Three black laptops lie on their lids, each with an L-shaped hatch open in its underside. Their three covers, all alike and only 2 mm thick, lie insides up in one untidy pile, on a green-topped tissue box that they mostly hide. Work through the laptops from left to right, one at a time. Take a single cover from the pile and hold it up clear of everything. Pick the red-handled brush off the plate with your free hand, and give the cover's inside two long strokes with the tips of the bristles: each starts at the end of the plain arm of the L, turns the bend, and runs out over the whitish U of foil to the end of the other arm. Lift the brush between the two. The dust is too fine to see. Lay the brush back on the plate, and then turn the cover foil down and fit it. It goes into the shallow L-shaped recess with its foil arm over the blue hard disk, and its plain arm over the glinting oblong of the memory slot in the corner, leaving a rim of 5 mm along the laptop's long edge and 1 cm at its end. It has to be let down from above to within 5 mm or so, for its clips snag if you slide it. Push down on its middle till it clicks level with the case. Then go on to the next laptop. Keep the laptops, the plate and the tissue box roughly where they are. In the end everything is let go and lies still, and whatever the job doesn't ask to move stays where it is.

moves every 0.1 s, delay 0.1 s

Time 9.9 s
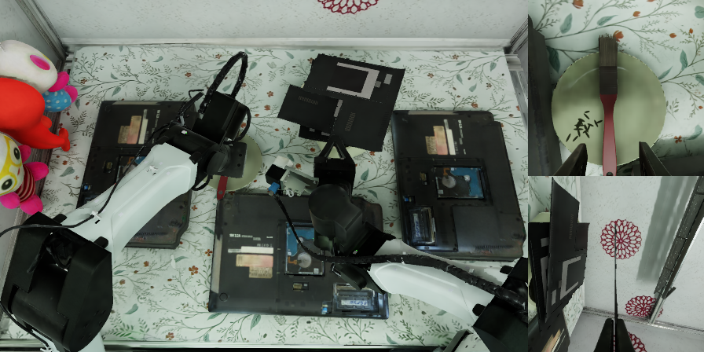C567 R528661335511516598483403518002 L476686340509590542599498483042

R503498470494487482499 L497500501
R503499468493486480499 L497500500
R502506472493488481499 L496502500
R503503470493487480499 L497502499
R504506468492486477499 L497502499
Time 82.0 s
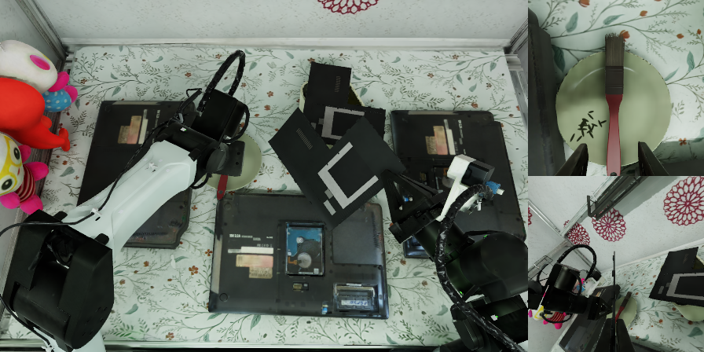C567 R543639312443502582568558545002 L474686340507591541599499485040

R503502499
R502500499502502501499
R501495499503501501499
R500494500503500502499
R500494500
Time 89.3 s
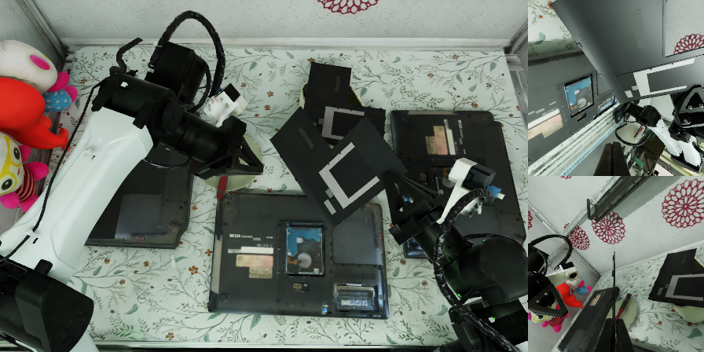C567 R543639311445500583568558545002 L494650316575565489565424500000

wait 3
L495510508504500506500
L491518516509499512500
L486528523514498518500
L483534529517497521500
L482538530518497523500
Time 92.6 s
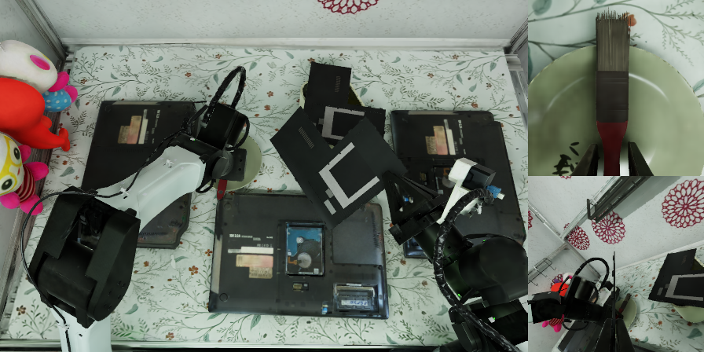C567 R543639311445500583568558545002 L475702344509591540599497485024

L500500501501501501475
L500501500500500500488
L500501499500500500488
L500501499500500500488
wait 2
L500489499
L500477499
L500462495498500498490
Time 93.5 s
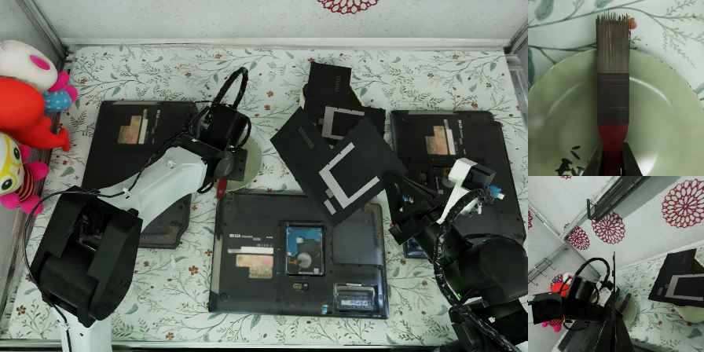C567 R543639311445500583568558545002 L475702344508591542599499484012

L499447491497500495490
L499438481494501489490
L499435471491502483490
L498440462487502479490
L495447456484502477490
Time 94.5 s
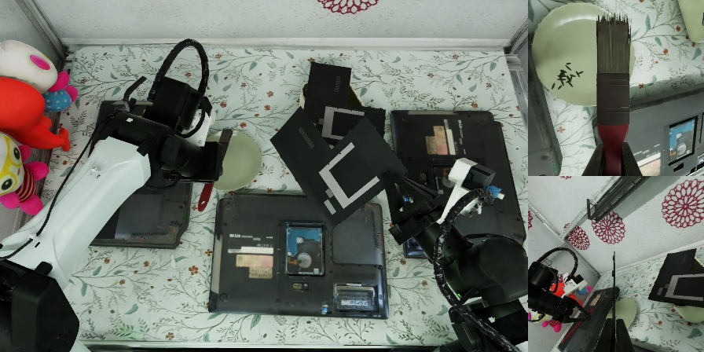C567 R543640311445500583568558545002 L474674325538591517592464485012

L538446476481503472490
L541447479480502473490
L541454478477502474490
L537460477477502476490
L534462478479502478490
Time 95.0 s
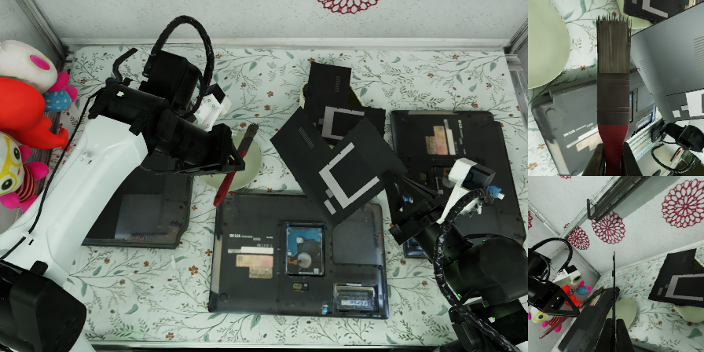C567 R543640311445500583568558545002 L486659321562578501578438491012

L524470481484501483490
L515477485489500488490
L508483489492500492490
L505485491494500494490
L505486492495500495490
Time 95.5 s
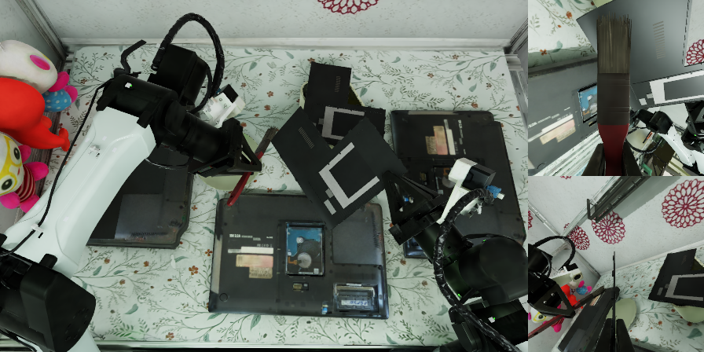C567 R543640311445500583568558545002 L493654318571570492570428498012

L505486493495500495490
L504488495497500495490
L503492496498500496490
L501496497
L500498498
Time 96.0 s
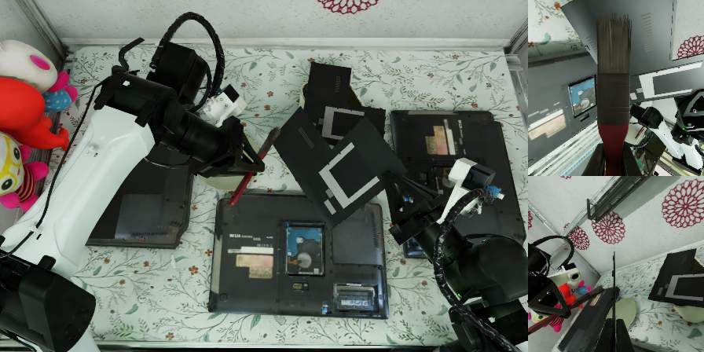C567 R543640311445500583568558545002 L494651316574566489567425501012

hold
hold
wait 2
L505503509505500498490
L512507518510499494490
L517511519510499494490
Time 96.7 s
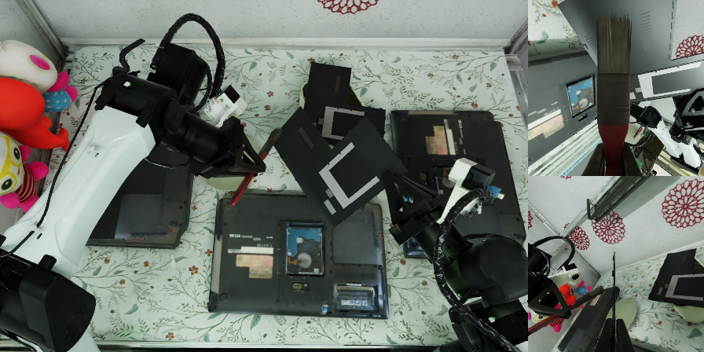C567 R543640311445500583568558545002 L495652317575565489566424501012

L519513518509499495490
L519508514507500496490
L518509512505499497490
L516509505503499499490
L516510498
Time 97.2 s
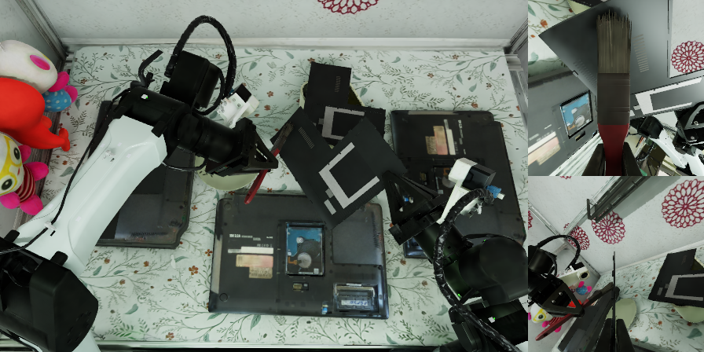C567 R543640312445500583568558545002 L500656320578562494562422497012

R499498499 L518507488
R499496499 L520503481503498500490
R498493498 L521499475504497500490
R497492498502498502499 L522495475505497500490
R497493498 L522496477505496500490
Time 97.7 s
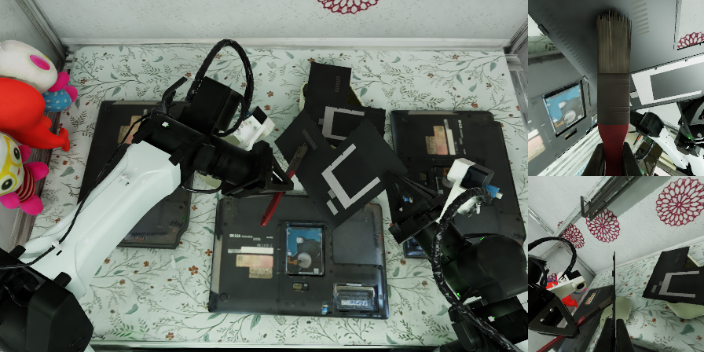C567 R544642312446503584570558543002 L507659310578562491562422499012

R498493499 L521498478505496500490
R499494499 L520500477504496501490
R499494499 L521500477504496501490
R499495499 L522495482503496501490
R499495499 L523491487503497501490
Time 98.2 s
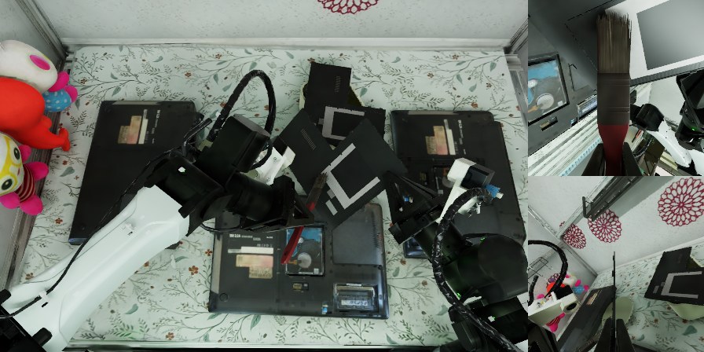C567 R544641312445502584569558544002 L515658295578562491563422498012

R499496499 L523484498502497502490
R499497499 L524477506503497502490
R499497499 L526471515503498501490
L525475519502497502490
R500502501 L523480520501497504490
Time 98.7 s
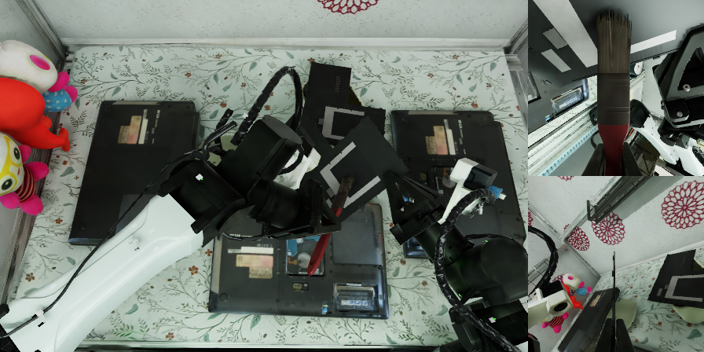C567 R544639311445499583568558545002 L524648292578562491562421497012

R500502501 L522482519501497504490
R499502501 L521483517501498504490
R499502501 L519485516501498504490
L512486512501498504490
L507485509501498504490
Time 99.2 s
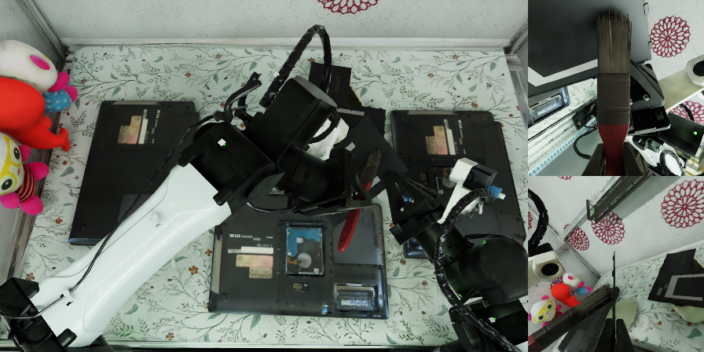C567 R544640311445500583567559545002 L532635297579561491561421496012

L495484504502499503490
R503502502 L486482502503499502490
R503503502 L474496508504500501490
R503503502 L466504515506501499490
R503503501 L470502516507501498490
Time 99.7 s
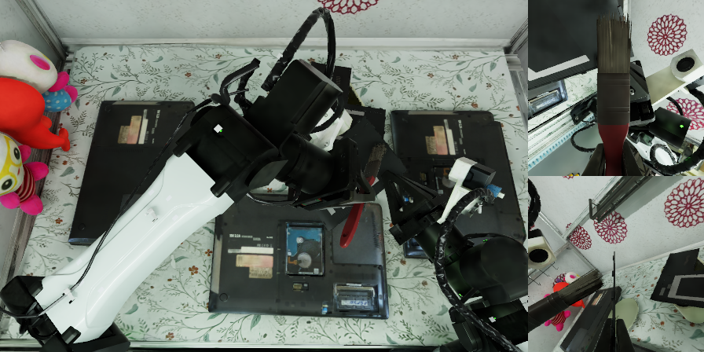C567 R543639311443499582567558546002 L530631297577563490563422497012

R502502501 L472505519507501497490
R502503501 L476508519507503496490
R502503501 L473515519506503497490
R502503501 L469516524507502497490
R501503500 L469515524508503497490
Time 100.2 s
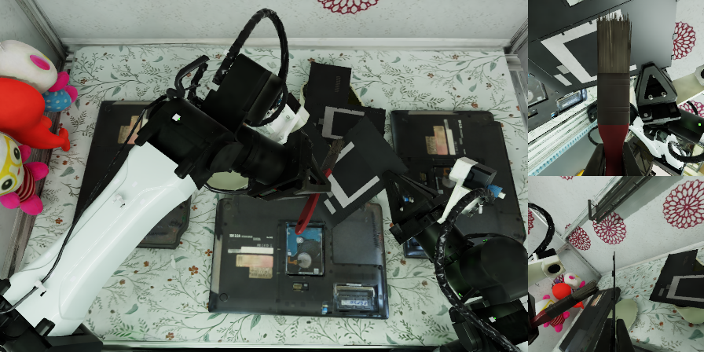C567 R543639311444499583567558546002 L516638303577563490564423499012

R501503500 L471513522508503497490
R501503500 L471513521508503497490
R500503500 L472513519507503497490
R500503500 L475511517507503497490
R500502500 L479508515507503497490
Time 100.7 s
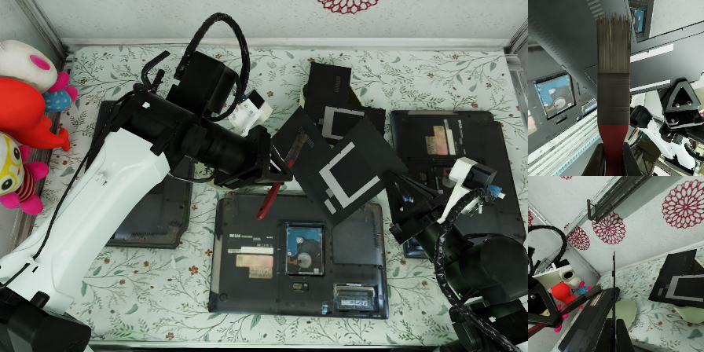C567 R543639312445500583568558545002 L504646310577563491563422499012

L484507513505503498490
L487507511504502499490
L489508510503501500490
L490510509
L491511508
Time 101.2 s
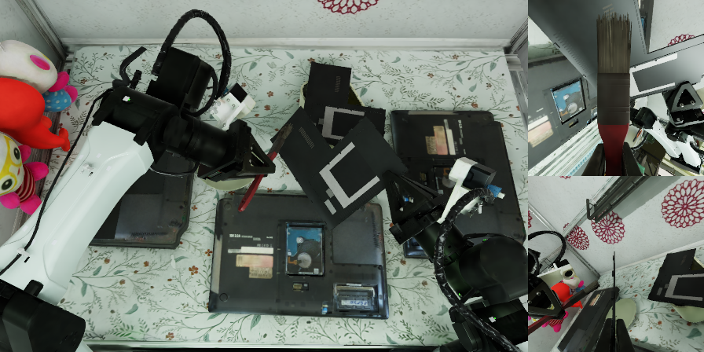C567 R543639312445500583568558545002 L498647314578562494562421495012

L491511508500500500490
L492512508
L492513508
L494511508
L496510507
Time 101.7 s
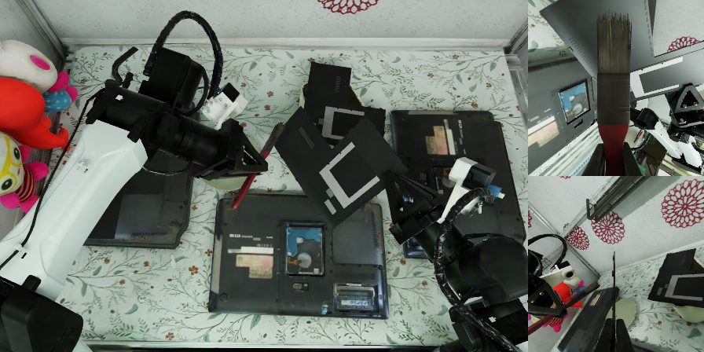C567 R543639312445500583568558545002 L495649315579562494562421496012

L497510506
L498510505
L498510505
L498510505
L498509504
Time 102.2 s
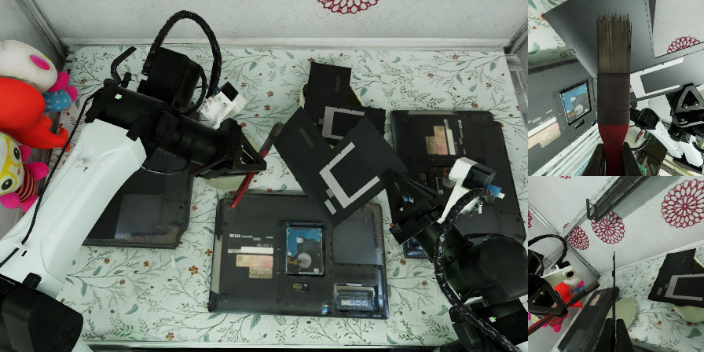C567 R543639312445500583568558545002 L495650316579562494561421495012

L499505503
hold
hold
hold
hold
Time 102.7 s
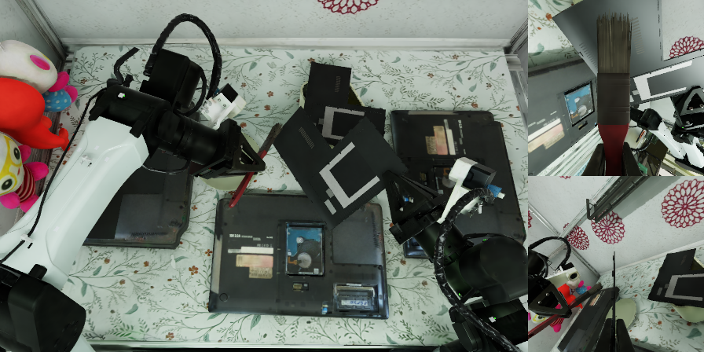C567 R543639312445500583568558545002 L494652317578562493562422495012

hold
L507503506
L513508512501498500490
L518512515
L520512516
L520510511
L519508508
L518504500502498501490
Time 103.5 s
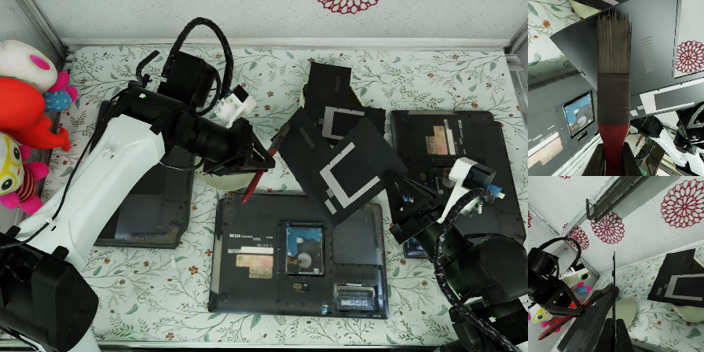C567 R544640312445501584568558544002 L499657321579561493561421497012

L518503493502497501490
R498498499 L519504481501497502490
R497495498 L520500473501497502490
R497490498503498502499 L523492468503497501490
R496489498503498502499 L524488468504497500490
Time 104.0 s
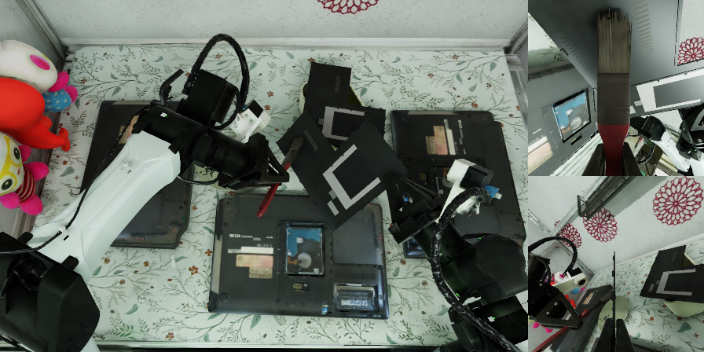C567 R545643312447504585571558541002 L506661314578562492562422498012

R497489498503498502499 L524490468504496500490
R497490498503498502499 L523492468504496500490
R497491498503498502499 L522493469503496500490
R498491498503498502499 L523492470502496501490
R498491499503499502499 L523487478501496501490
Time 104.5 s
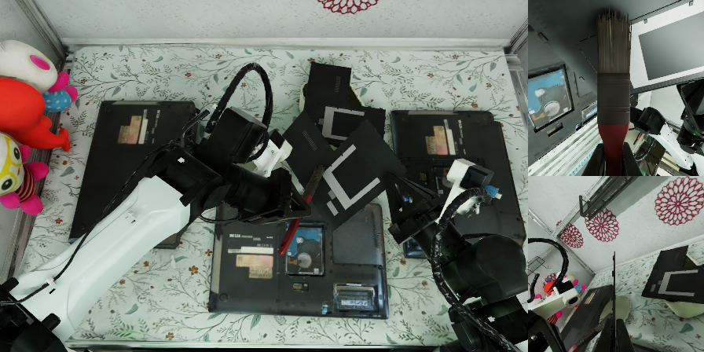C567 R544642312447503584570558542002 L514659299578563491563422497012

R498492499 L524483484501497501490
R498493499 L524477494501497501490
R498493498 L526469502502498501490
R498496498 L528466509
R498500499 L526470513501497502490
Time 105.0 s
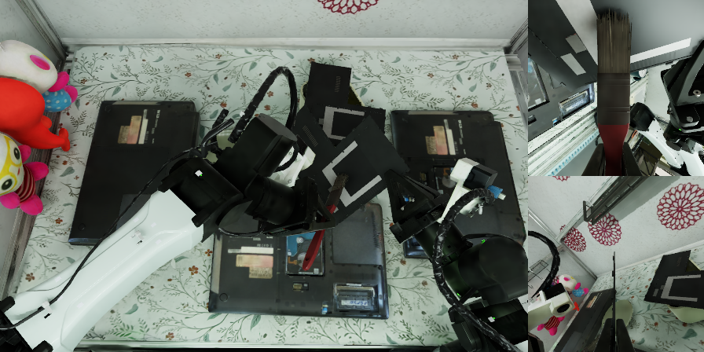C567 R544640312447500585569558543002 L523650294578563491563422497012

R497502499 L524475513500497503490
R497503499 L523478512500497503490
R497503499499498498499 L520480510500498503490
R497503499499498498499 L518482508500498504490
R498503499 L509481503501498503490
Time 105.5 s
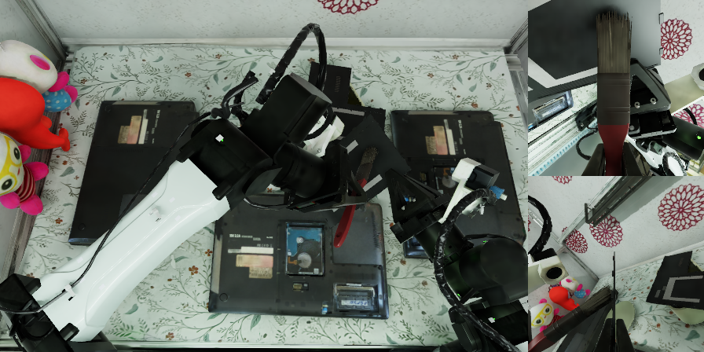C567 R544639312446499584568559544002 L531637299578562491562421497012

R499502500 L501480498501498503490
R501502501 L493480495502498502490
R506502504499504498499 L490476494503497501490
R510505506499506498499 L492484496503497501490
R511508507498507498499 L494489497502498501490
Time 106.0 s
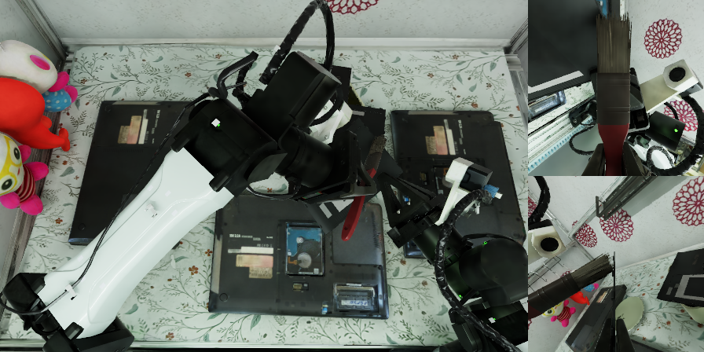C567 R541638310440498580565558550002 L532629298578562491562421497012

R510509507497507498499 L496490498503498501490
R509509506497506499499 L498488499504498500490
R507509504497505499499 L499489499504498500490
R504508503497503499499 L499491500504498500490
R503508502497502499499 L499493501503498500490
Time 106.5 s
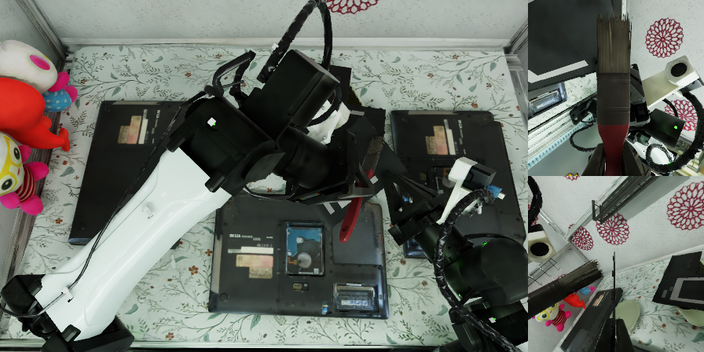C567 R542638311444498583567557547002 L531628298577563491563422497012

R501507501 L499494500503498500490
R500505500 L499494499
R500504500 L499494498
R500503500 L499494498
R499502500 L499495499
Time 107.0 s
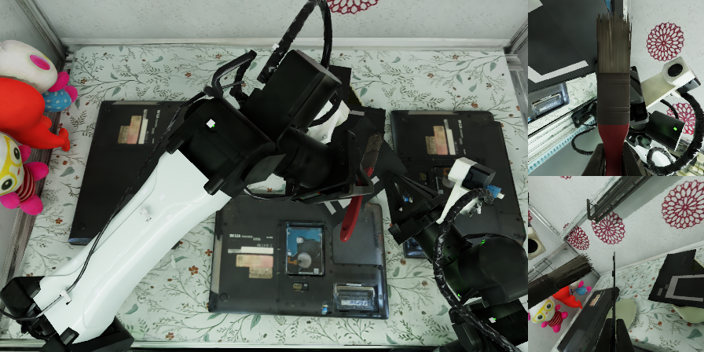C567 R543639311445500583568558545002 L530627298577564494564423496012

R499502499 L500497500
hold
hold
R499502500
hold
